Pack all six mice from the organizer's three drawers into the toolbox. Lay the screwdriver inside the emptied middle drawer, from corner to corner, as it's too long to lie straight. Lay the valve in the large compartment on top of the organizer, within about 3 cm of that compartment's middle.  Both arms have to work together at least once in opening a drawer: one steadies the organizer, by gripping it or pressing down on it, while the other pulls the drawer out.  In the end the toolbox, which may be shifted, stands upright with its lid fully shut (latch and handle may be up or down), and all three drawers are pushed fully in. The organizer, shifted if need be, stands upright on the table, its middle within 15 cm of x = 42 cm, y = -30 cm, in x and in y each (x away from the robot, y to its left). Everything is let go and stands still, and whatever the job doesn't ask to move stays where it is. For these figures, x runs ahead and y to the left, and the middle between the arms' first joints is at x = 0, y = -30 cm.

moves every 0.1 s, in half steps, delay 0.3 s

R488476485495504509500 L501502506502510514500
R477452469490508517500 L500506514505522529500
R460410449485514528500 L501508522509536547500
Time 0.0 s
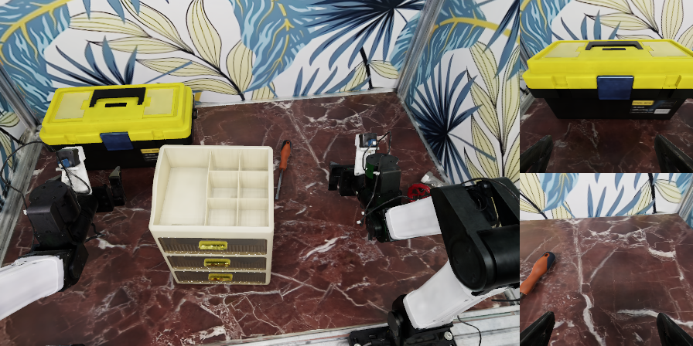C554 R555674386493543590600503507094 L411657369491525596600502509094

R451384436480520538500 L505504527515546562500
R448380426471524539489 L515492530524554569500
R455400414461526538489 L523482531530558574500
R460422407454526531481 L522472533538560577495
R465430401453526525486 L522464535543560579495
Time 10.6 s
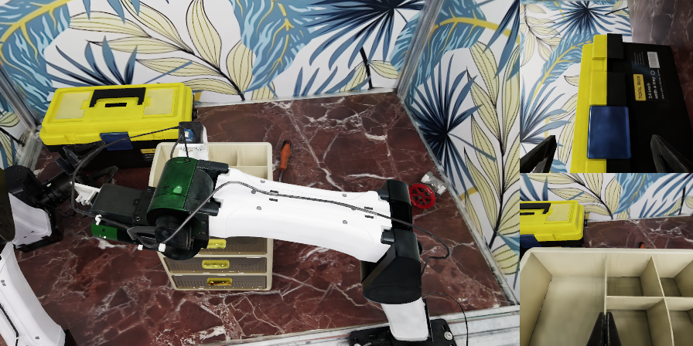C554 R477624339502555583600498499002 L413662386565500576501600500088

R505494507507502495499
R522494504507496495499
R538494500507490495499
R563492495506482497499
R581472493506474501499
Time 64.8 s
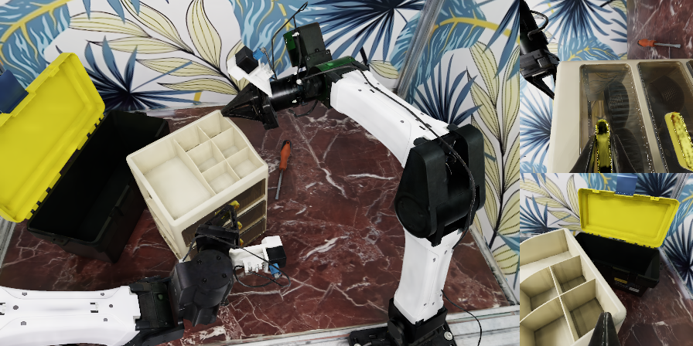C554 R483622377406534493491496600000 L485643338518515597498599485015

R506526499489506489500 L535500456
R506526499489506489500 L549498437
R506526501491506489500 L559498422
R504526500491506489500 L562498418
R506526501491506489500 L562498416
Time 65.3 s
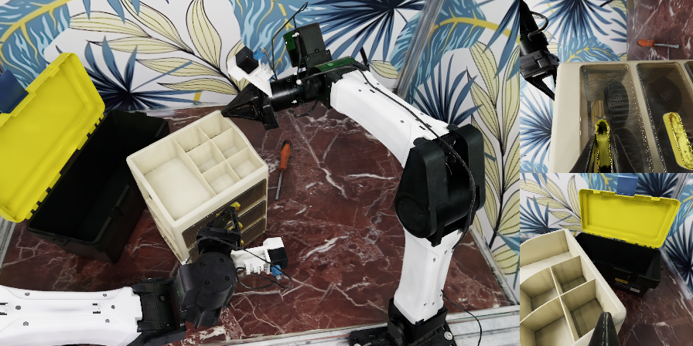C554 R483622377406533492490497599000 L487644336517515597498599485015

R506526501491506489500 L562498418
R506526501491506489500 L550498429
R504526500491506489500 L539498440
R506526501491506489500 L530498449
R504526500491506489500 L527500455
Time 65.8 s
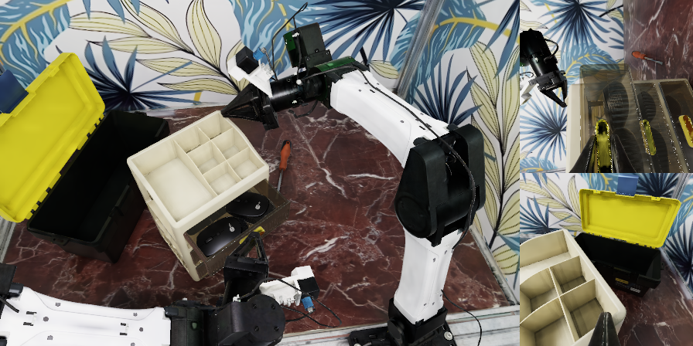C554 R483622376406533492490497599000 L498644323516515598498599485015

R506526501491506489500 L520500462
R506526501491506489500 L516500470
R506526503491506489500 L511500473
R506526503491506489500 L511500475
R506526503491506489500 L513500475
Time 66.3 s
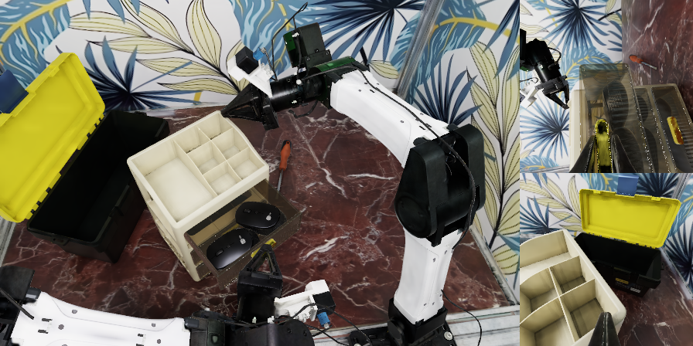C554 R483622376406533492490497599000 L502644318515515598498599485015

R506526503493506489500 L513500475
R506526503493506489500 L511500477
R506526503493506489500 L510500485
R506526503493506489500 L507500491
R506526503493506489500 L506500497
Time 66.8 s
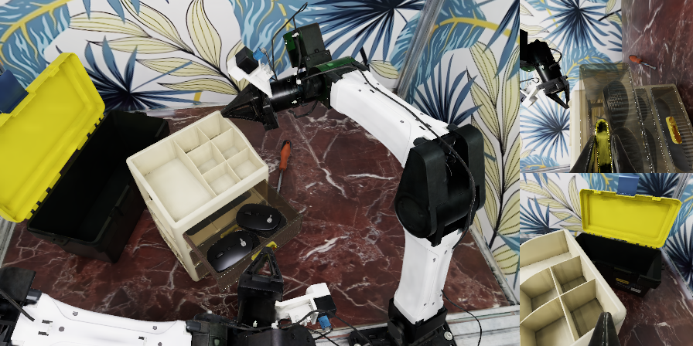C554 R483622376406533491490497599000 L502644316515515598497599485015

R506526505493508489500 L506500497
R506526505493508489500 L506500497
R506526505493508489500 L506500497
R506526505493506489500 L506500499
R506526505493506489500 L504500498
R506526505493508489500 L504500498
R506526505493508489500 L504500498
R506526505493508489500 L504500498
R506526505493506489500 L504500498
R506526505493506489500 L504500498
R506526505493508489500 L504500498
R506526505493508489500 L504500498498502502515
R506526505493508489500 L504500498498502502515
R506526505493506489500 L504500498498502500513
R506526505493506489500 L504496502498498486500
R506526505493508489500 L501494506498496480500
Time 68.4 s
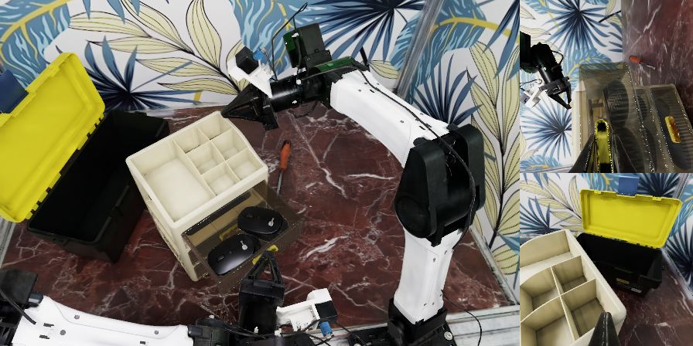C554 R483622376406533491490497599000 L502644315516515598492599486022

R506526505493508489500 L501492506498496480500
R506526505493508489500 L508492485498496482500
R506526505493506489500 L512492463500496486500
R506526505493506489500 L509490453487506490500
R506526505493508489500 L498494451476514495500
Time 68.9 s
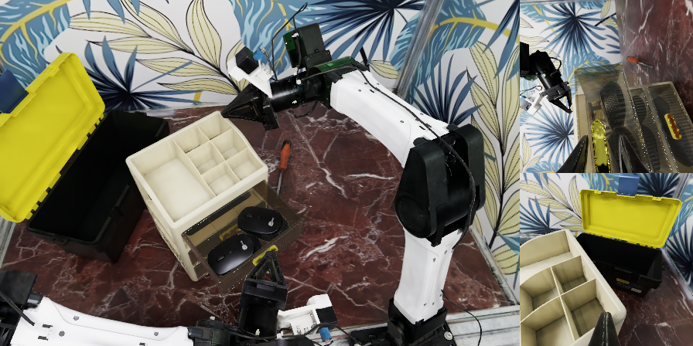C554 R483622376406533491490497599000 L503644314517516597492599485029

R506526505493508489500 L473494469460516497500
R506526505493508489500 L468484480446516496500
R506526505493506489500 L463472490435510491491
R506526505493506489500 L458476495428506492491
R506526505493508489500 L451488502428498496489
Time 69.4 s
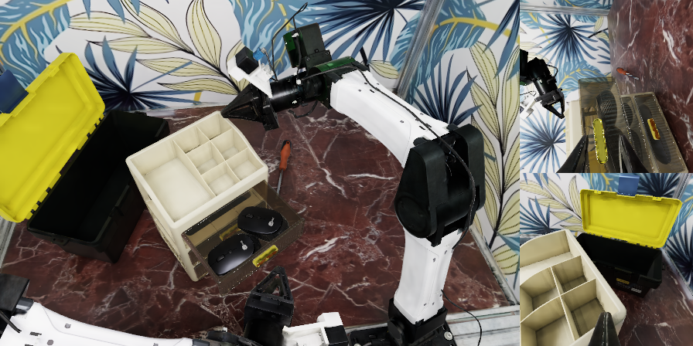C554 R483622376406533491490497599000 L506643306525528593496596472029

R506526505493508489500 L447498502428496500494
R506526505493508489500 L448500500428490500491
R506526505493506489500 L446498498430486498494
R506526505493506489500 L448494494432482496495
R506526505493508489500 L449494492434480494500
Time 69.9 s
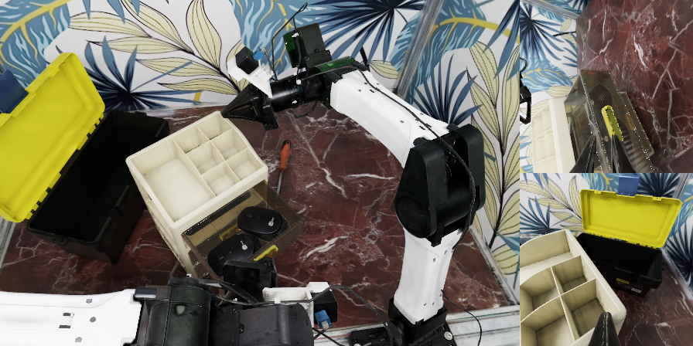C554 R483622376406533491490497599000 L502636307531560574506577436013

R506526505493508489500 L451496490434478494493
R506526505493508489500 L455500491434474494495
R506526505493506489500 L457506489430472492500
R506526505493506489500 L461508489429468490500
R506526505493508489500 L465516486425466487500
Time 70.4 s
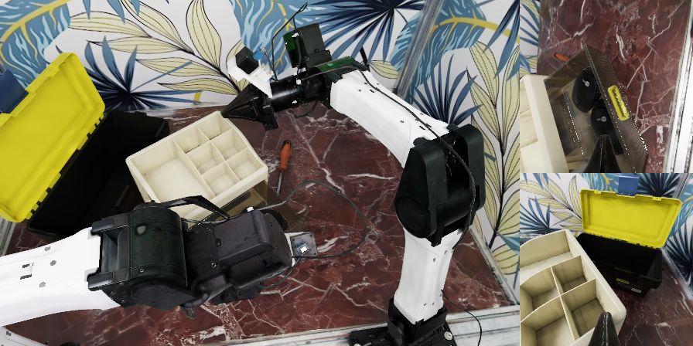C554 R483622376406533491490497599000 L495631310528582550522545414000

R506526505493508489500 L472516483421462483500
R506526505493508489500 L482528478428468482500
R506526505493506489500 L493536475434472482500
R506526505493506489500 L507550473453484487500
R506526505493508489500 L515564474468494494500
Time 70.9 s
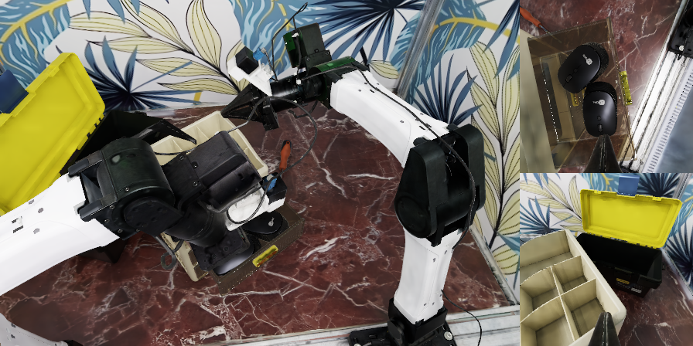C554 R483622376406533491490497599000 L488631313530593522548505412000

R506526505493508489500 L520562482484498496500
R506526505493508489500 L521550492493500495500
R506526505493506489500 L523544495497500494500
R506526505493506489500 L521540494499502494500
R506526505493506489500 L519538494
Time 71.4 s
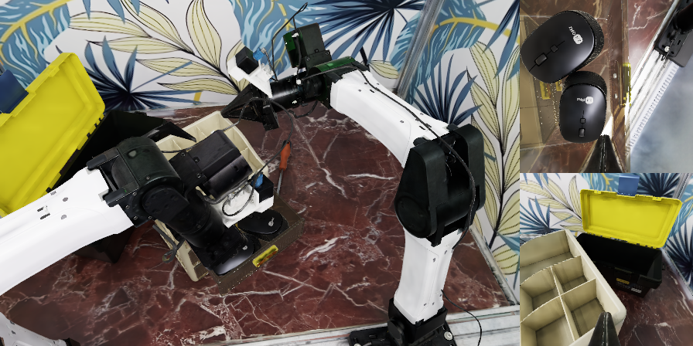C554 R483622376406533491490497599000 L489641310532595503557484420000

R506526505493508489500 L515532496
R506526505493508489500 L513528495
R506526505493508489500 L511528495
R506526505493506489500 L507522493
R506526505493506489500 L501520494
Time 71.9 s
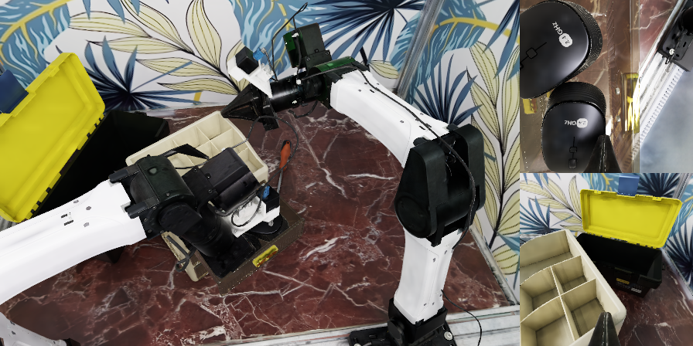C554 R483622376406533491490497599000 L492649311534594503557482420000

R506526505493506489500 L494512497498500502521
R506526505493508489500 L492508499498502502521
R506526505493508489500 L494508499498502502515
R506526505493508489500 L497508488496504502500
R506526505493508489500 L493496489496504502500
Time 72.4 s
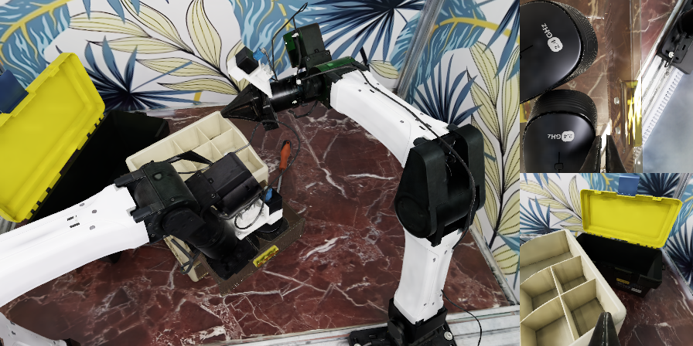C554 R483622376406533491490498599000 L493650312535594505558483420019

R506526505493508489500 L487484490496504502500
R506526505493508489500 L481470492496504502500
R506526505493508489500 L477458493496504502500
R506526505493508489500 L470448495496506502500
R506526505493508489500 L464442494496506504500
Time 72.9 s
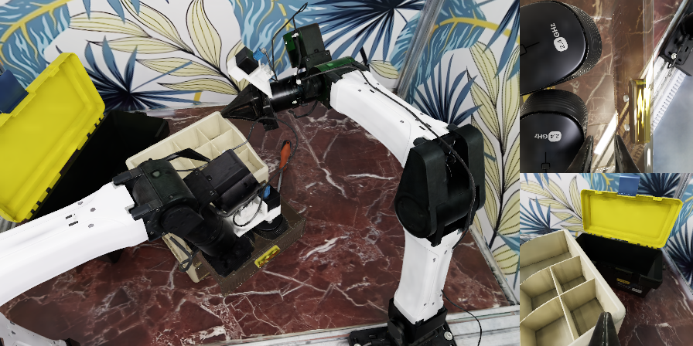C554 R483622376406533491490498599000 L492649312535594505558482420020

R506526505493508489500 L458436495505504513537
R506526505493508489500 L452436497516500522537
R506526505493508489500 L454464499521498531531
R506526505493508489500 L454492501524498535512
R506526505493508489500 L462514502515496530507
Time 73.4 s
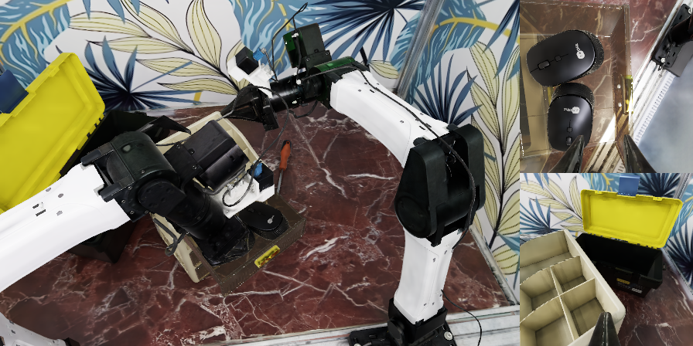C554 R483622376406533491490498599000 L490636314537593508558483420047

R506526505493508489500 L469516505509496523500
R506526505493508489500 L477512505504496515500
R506526505493508489500 L484510502503498510500
R506526505493508489500 L486510498501500508500
R506526505493508489500 L488508497499500508500
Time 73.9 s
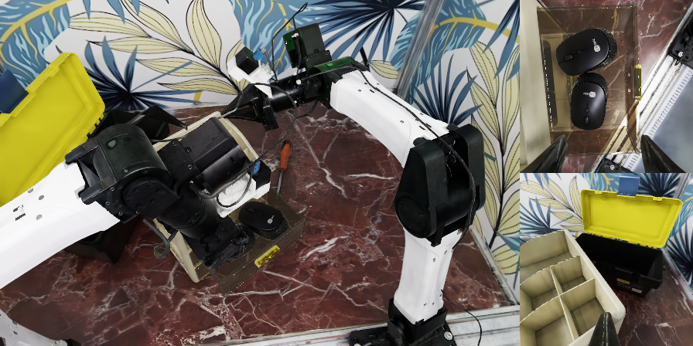C554 R483622376406533491490498599000 L485632314526595519559499419068

R506526505493508489500 L488508497499500508500
R506526505493508489500 L492508497
R506526505493508489500 L496506498
R506526505493508489500 L498504498
R506526505493508489500
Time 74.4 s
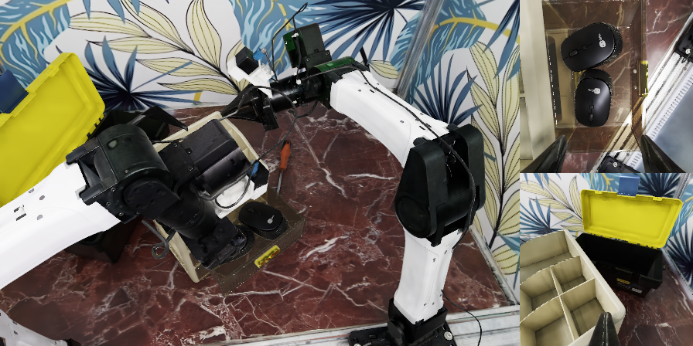C554 R483622376406533491490498599000 L484632314524595519560502420068

R506526505493508489500
R506526505493508489500
R506526505493508489500 L515502514506502505500
R506526505493508489500 L527504527511506509500
R506526505493508489500 L544500541517508514495
R506526505493508489500 L548490552522510515495
R506526505493508489500 L539488545520510514500
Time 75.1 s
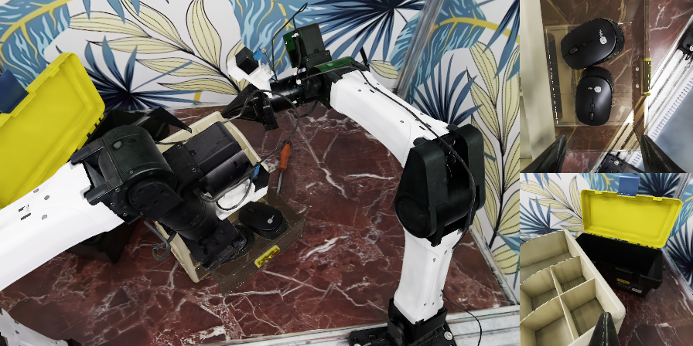C554 R483622376406533491490498599000 L485634315519596520559505419068

R506526505493508489500 L526492537519510514500
R506526505493508489500 L507494523513506512500
R506526505493508489500 L501492512509506507500
R506526505493508489500 L497488508506504503500
R506526505493508489500 L499486506
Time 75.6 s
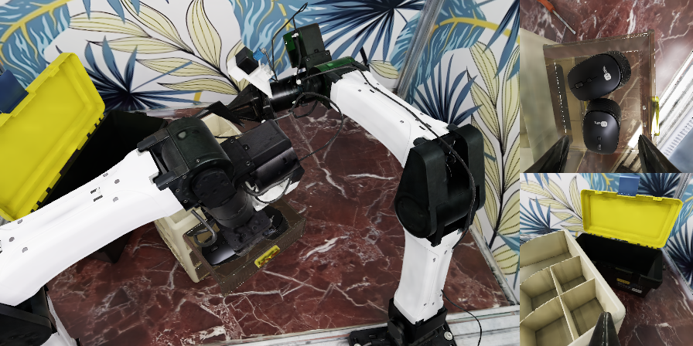C554 R483622376406533491490498599000 L493635323512595527555516418064

R506526505493508489500 L502486504
R506526505493508489500 L502488504
R506526505493508489500 L502492504
R506526505493508489500 L502494502
R506526505493508489500
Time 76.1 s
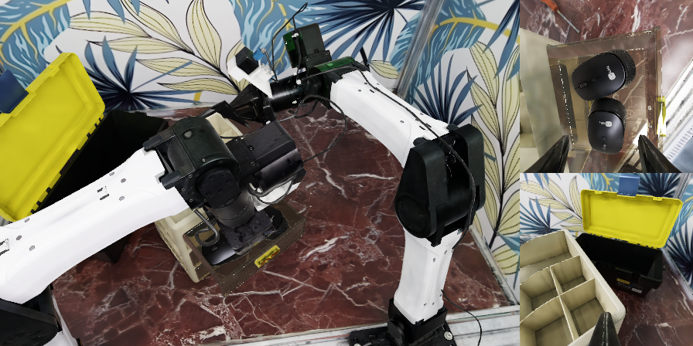C554 R483622376406533491490498599000 L492635323510595529553520418064

R506526505493508489500
R506526505493508489500
R506526505493508489500
R506526505493508489500
R506526505493508489500
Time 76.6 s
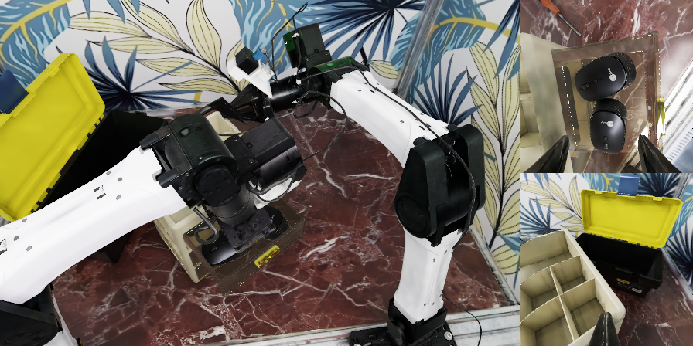C554 R483622376406533491490498599000 L493634324510595530552520417064

R506526505493508489500
R506526505493508489500 L496518500496498504500
R506526505493508489500 L492534497493498507500
R506526505493508489500 L490552497489498511500
R506526505493508489500 L489564495486498513500
R506526505493508489500 L494562497487496511500
R506526505493508489500 L496558500487496509500
R506526505493508489500 L498554502489496509500
R506526505493508489500 L496550502491494509500
R506526505493508489500 L496546502493496507500
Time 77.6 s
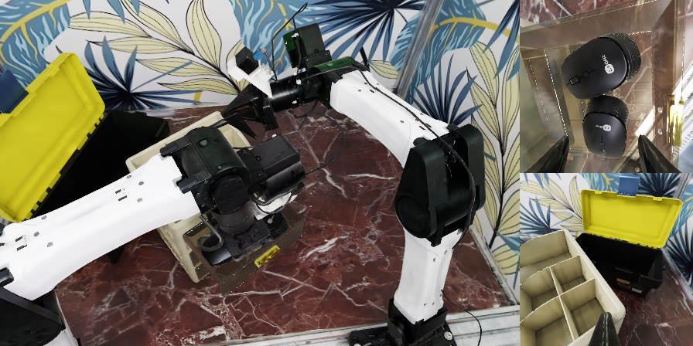C554 R483622376406533491490498599000 L490642323502597525551520416064

R506526505493508489500 L494542501495496506500
R506526505493508489500 L496530500496496504500
R506526505493508489500 L500522498
R506526505493508489500 L503514494494498497500
R506526505493508489500 L505514491491498495500
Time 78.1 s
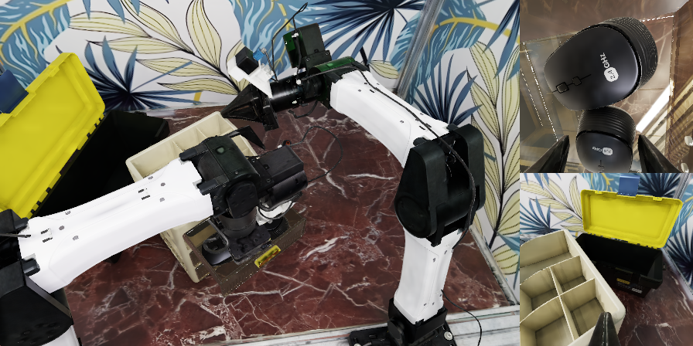C554 R483622376406533491489498599000 L489649324496597522551521417064

R506526505493508489500 L505512489487498492494
R506526505493508489500 L504512486483500492494
R506526505493508489500 L506510485483500492494
R506526505493508489500 L506510483481500490500
R506526505493508489500 L508508481481502490495
R506526505493508489500 L508506479479502490495
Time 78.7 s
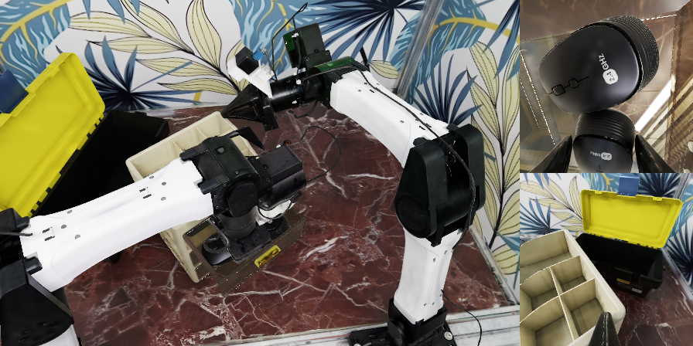C554 R483622376406533491489498599000 L489650324498598519552518416057

R506526505493508489500 L508508479479502490505
R506526505493508489500 L508508479483502492500
R506526505493508489500 L508508479485502492514
R506526505493508489500 L508508479485502494509
R506526505493508489500 L506508483487500494500
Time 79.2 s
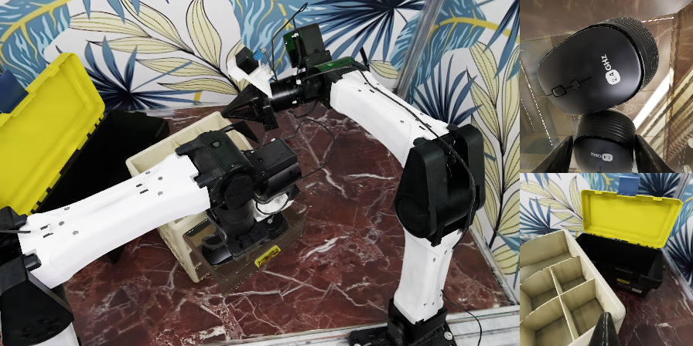C554 R483622376406533491489498599000 L489650324500599516552514416057

R506526505493508489500 L504508486490502497500
R506526505493508489500 L504508486490502497500
R506526505493508489500 L504508486490502497500
R506526505493508489500 L504514486490502497500
R506526505493508489500 L504520486490502497500
R506526505493508489500 L504528486490502497496
R506526505493508489500 L502532486488502497500
R506526505493508489500 L502530486490502499500
R506526505493508489500 L503516492
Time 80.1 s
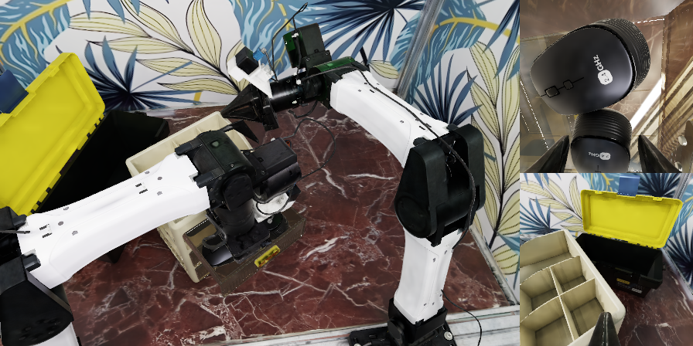C554 R483622376406533491490498599000 L490650323502599514553511416063

R506526505493508489500 L501514490
R506526505493508489500 L501514490
R506526505493508489500 L499514490496502502460
R506526505493508489500 L499514490496502502460
R506526505493508489500 L499514490496502502460
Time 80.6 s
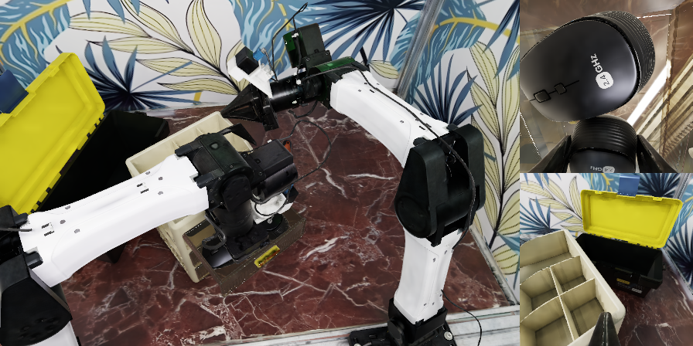C554 R483622376406533491490498599000 L490652322503599511553508416059

R506526505493508489500 L499514490496502502460
R506526505493508489500 L499514490496502502460
R506526505493508489500 L499514490
R506526505493508489500 L499514492
R506526505493508489500 L499514492
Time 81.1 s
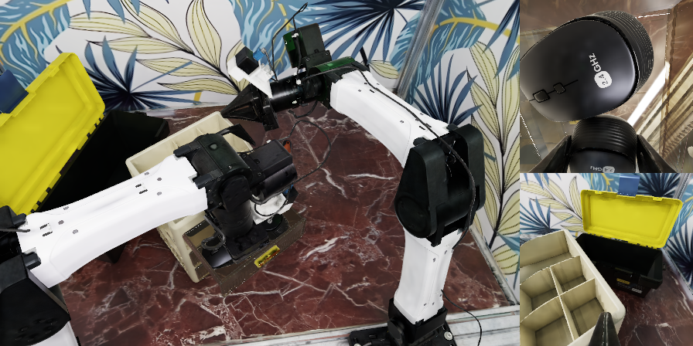C554 R483622376406533491490498599000 L490652322503599511553508415059

R506526505493508489500 L499514492
R506526505493508489500 L499514490
R506526505493508489500 L499514492
R506526505493508489500 L499514490
R506526505493508489500 L499514492
R506526505493508489500 L499514492
R506526505493508489500 L499514492
R506526505493508489500 L499514490
R506526505493508489500 L499514492
R506526505493508489500 L499514492
R506526505493508489500 L501500492
R506526505493508489500 L501488492
R506526505493508489500 L505470494498500496490
R506526505493508489500 L506452497503500492490
R506526505493508489500 L506430499508500485490
R506526505493508489500 L504414502514502480490
R506526505493508489500 L500396502523500472490
R506526505493508489500 L496376504528500463490
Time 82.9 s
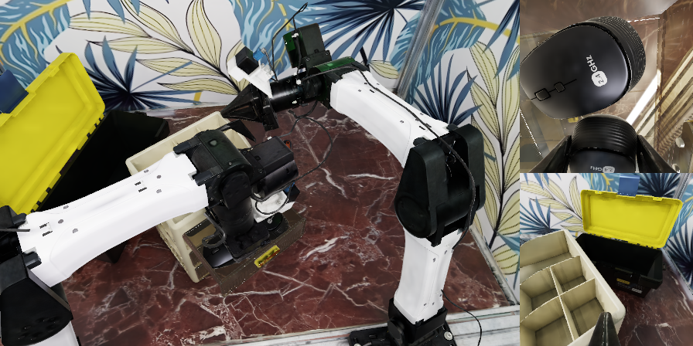C554 R483622376406533491490498599000 L491650322505599510553506415059

R506526505493508489500 L478358498530490463490
R506526505493508489500 L464352496528480465490
R506526505493508489500 L424364497529470471490
R506526505493508489500 L386382497529462477490
R506526505493508489500 L346412509530456485490
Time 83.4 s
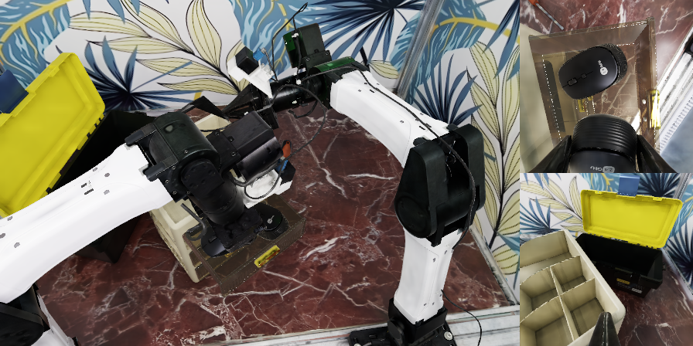C554 R483622376406533491490498599000 L491634322521596519554505416059

R506526505493508489500 L324436524531450493490
R506526505493508489500 L320470540528446505490
R506526505493508489500 L327488549522444515490
R506526505493508489500 L334508560516444522490
R506526505493508489500 L338518564509444527490
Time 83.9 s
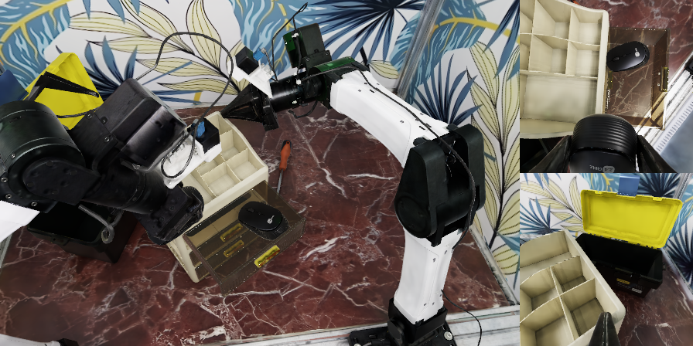C554 R483622376406533491490498599000 L468616321527588538571508430059

R506526505493508489500 L345532571501446530490
R506526505493508489500 L355540574494450532490
R506526505493508489500 L366554583488458531490
R506526505493508489500 L373566590485464528490
R506526505493508489500 L381574593483474526490
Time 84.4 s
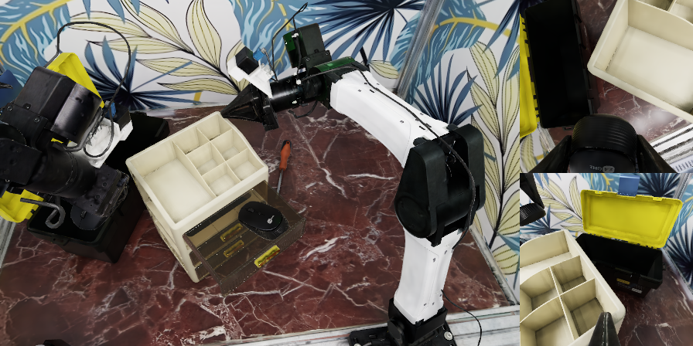C554 R483622376406533491490498599000 L435622332499590543591519462059

R506526505493508489500 L387576594481480524490
R506526505493508489500 L400578585480488520490
R506526505493508489500 L411578576480494518490
R506526505493508489500 L435556559488500515490
R506526505493508489500 L453534545494504513490
